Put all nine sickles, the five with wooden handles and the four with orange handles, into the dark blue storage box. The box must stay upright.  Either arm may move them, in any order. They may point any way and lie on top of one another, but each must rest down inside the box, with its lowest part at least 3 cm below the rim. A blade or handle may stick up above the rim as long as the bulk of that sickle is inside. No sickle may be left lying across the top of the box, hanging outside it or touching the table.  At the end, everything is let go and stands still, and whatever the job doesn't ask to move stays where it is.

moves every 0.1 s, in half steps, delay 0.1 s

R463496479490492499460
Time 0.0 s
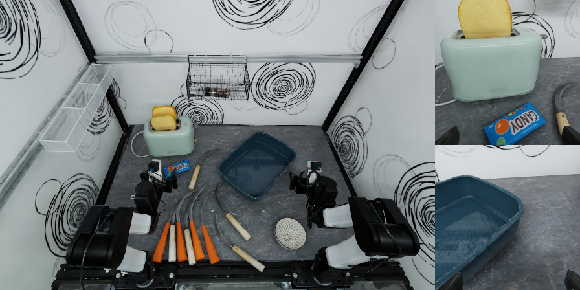C550 R592691377495533594600505504090 L446680374509515598600499491089

R423492458479486497460
R377484430463474493463
R359490413446468489483
R359508403427466480491
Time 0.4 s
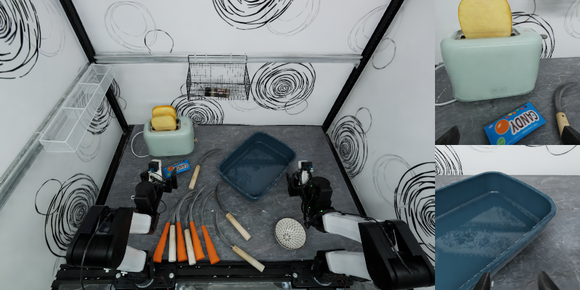C550 R576685371482538591598504517039 L446680374509515598600499491089

R364524394413466472500
R372538383408466460500
R380538375408464452500
R386536375414466447500
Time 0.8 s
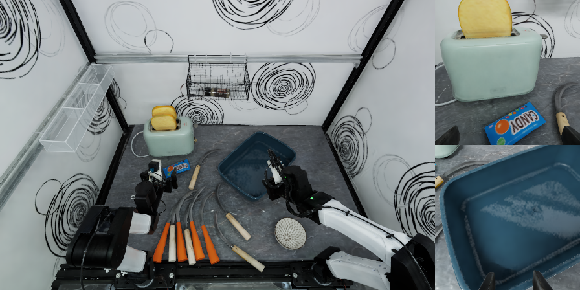C550 R544681357466571562589504545034 L446680374509515598600499491089

R388528374424466444500
R405532386438474450500
R423538398451480454500
R457540421462490463500
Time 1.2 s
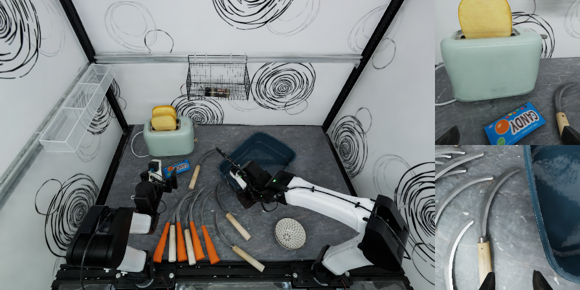C550 R520685341475592529578502562034 L446680374509515598600499491089

R470534442474494471500
R491518465483498482500
R501504480491502491500
R507494489495502495500
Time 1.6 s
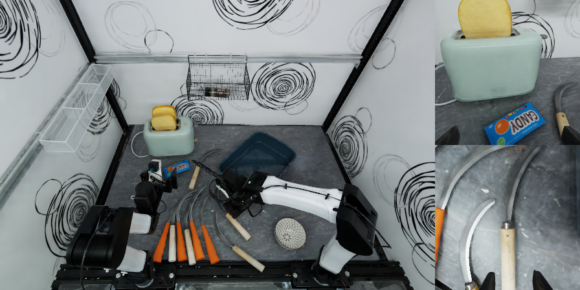C550 R516691335484597519576500565034 L446680374509515598600499491089

R503492494
R501492494
R501492494
R501492494
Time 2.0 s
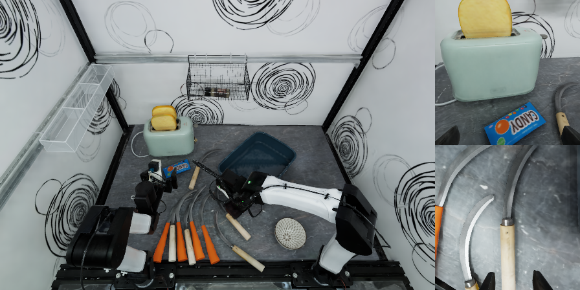C550 R517691335485597518576500565034 L446680374509515598600499491089

R499492494
R501492494
R501492496
R501492494
R501492494
R499492496
R501492496
R501492496
R501492494
R499492494
R501492494
R501492494
R501492496
R501492496
R501492494
R499492494
R501492496
R501492496
R497520494498500498505
R495550493498502498505
R493578491
R493596491
R489586495
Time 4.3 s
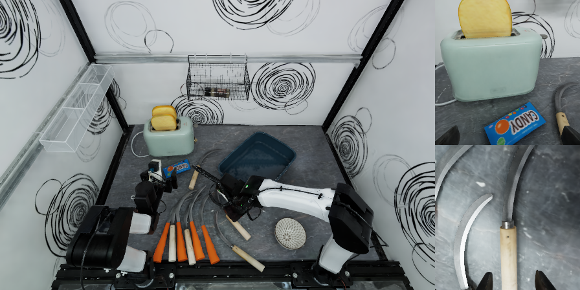C550 R517699334487598517577499564038 L446680374509515598600499491089

R486572502
R486552504503500506500
R488540502
R490530501
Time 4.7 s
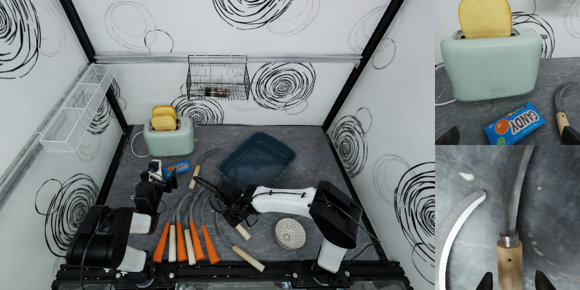C550 R517711333487598517577500564038 L446680374509515598600499491089

R494526499
R495524497
R499524496
R501522494
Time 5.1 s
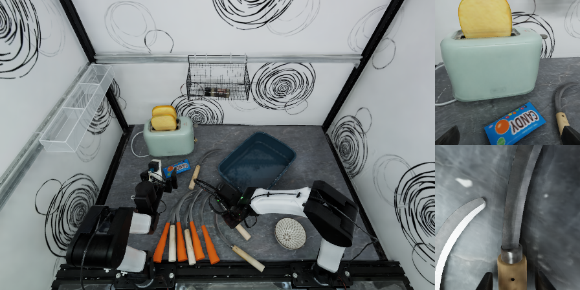C550 R516714334485597518577500564038 L446680374509515598600499491089

R505522491
R507522491
R510524488
R514528486
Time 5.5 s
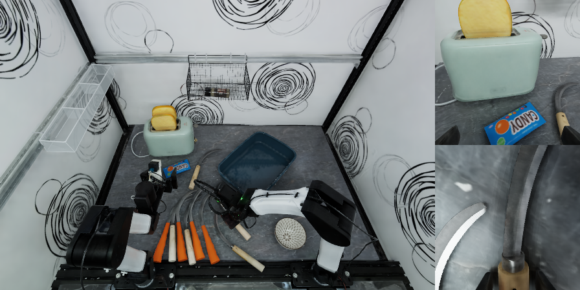C550 R515715334484597519577501564038 L446680374509515598600499491089

R518532483495500495500
R518532483495500493500
R520532483493500491500
R520532483493500491500
